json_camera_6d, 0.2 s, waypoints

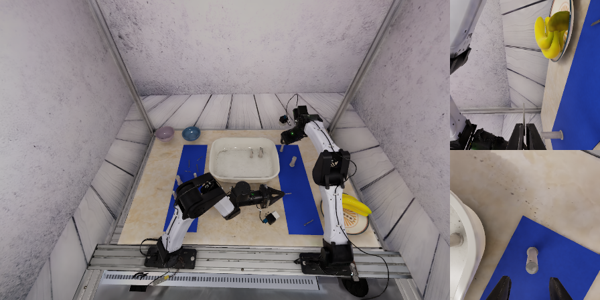R 332 -51 1040, -17 31 94, 91 -31 27, 33. L 238 189 804, 99 -11 6, 3 66 75, 2. Camera 862, -4 -65 -76
{"right": {"position": [0.332, -0.051, 1.040], "rotation": [-0.378, -0.898, 0.226, 0.910, -0.314, 0.272], "gripper": 0.033}, "left": {"position": [0.238, 0.189, 0.804], "rotation": [0.124, 0.743, -0.657, 0.026, 0.660, 0.751], "gripper": 0.002}}

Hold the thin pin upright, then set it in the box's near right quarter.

{"right": {"position": [0.331, -0.054, 1.053], "rotation": [-0.460, -0.875, 0.151, 0.859, -0.396, 0.324], "gripper": 0.034}, "left": {"position": [0.238, 0.188, 0.804], "rotation": [0.123, 0.744, -0.657, 0.026, 0.659, 0.752], "gripper": 0.000}}
